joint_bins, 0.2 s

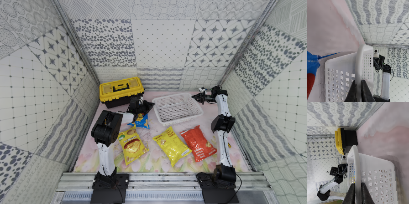R joints -15 174 178 -84 -77 7, 568 -277 107, 28 93 -23, -5 -23 -97, 9. L joints -17 119 65 34 34 -74, 492 62 106, 58 -76 -30, 14 -27 95, 10. Camera -41 61 799, 63 0 -78, 0 -100 0

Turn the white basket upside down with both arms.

128 129 127 130 128 131 13 129 130 125 127 126 125 11
